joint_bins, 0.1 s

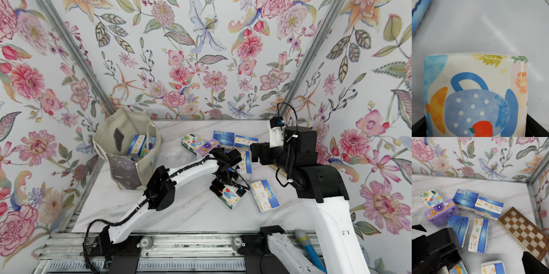R joints 5 55 75 -56 0 0, 273 -278 336, 80 8 -60, 9 -100 0, 94. L joints -58 148 136 -73 21 76, 221 -163 40, -26 -24 -94, -71 71 1, 94. Camera -59 -61 793, 64 0 -77, 0 -100 0

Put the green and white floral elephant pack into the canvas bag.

128 128 128 128 128 128 255 128 126 125 130 128 128 236
